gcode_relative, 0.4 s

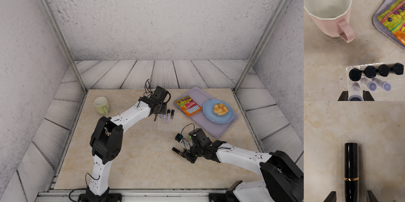R 229 -112 45, 30 40 -87, 80 -60 0, 34. L 451 17 148, 57 -21 -80, -20 -97 11, 16. Camera -135 61 887, 66 0 -75, 0 -100 0

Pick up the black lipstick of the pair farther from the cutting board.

T1 G91 G1 X0.0 Y0.0 Z0.0 A0.0 B0.0 C0.0 S34.6
T2 G91 G1 X2.8 Y2.7 Z-3.5 A-0.2 B-0.3 C0.9 S0.0
